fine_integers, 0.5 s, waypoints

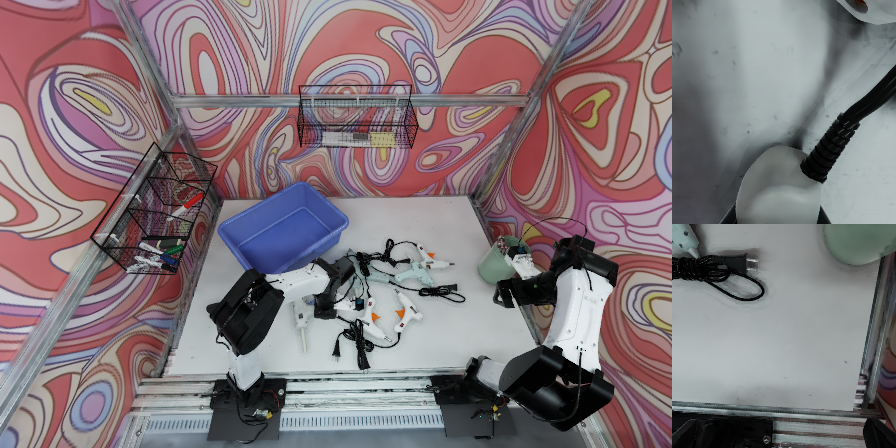R 181 -412 196, 20 2 -98, 8 -100 0, 93. L 221 94 16, -2 2 -100, -100 6 2, 33. Camera -120 65 886, 63 -1 -77, -2 -100 0
18067,-41213,19608,-31129,-1217,-3154,9300,22143,9361,1551,-21521,22860,422,3308

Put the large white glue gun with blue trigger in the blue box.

18054,-41202,19604,-31129,-1218,-3156,9300,22193,9502,4843,-21516,22851,257,0
